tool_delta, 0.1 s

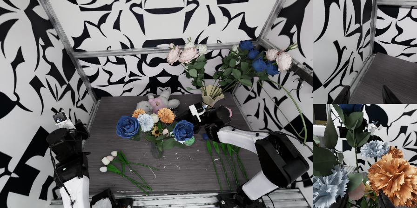R 70 505 331, -96 -9 -25, -25 -8 97, 37. L -381 499 340, -45 23 87, 89 0 46, 41. Camera 824, -2 74 67, 100 3 0

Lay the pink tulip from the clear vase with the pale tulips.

R505501502500501497501 L500500500500500500499
